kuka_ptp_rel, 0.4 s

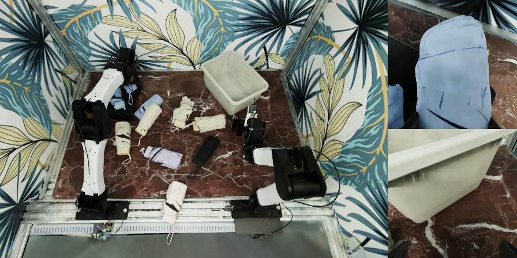R joints 5 86 21 40 12 4, 377 -301 77, 89 -11 -44, -12 -99 2, 94. L joints -9 140 128 -48 -18 -26, 596 266 92, 52 23 -82, 37 -93 -2, 55. Camera -98 -43 881, 47 -2 -88, -1 -100 1

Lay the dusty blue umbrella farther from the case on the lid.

L: PTP_REL {A1 -0.23, A2 0.04, A3 -1.13, A4 1.34, A5 -0.31, A6 -0.24}
L: GRIP(14.5)
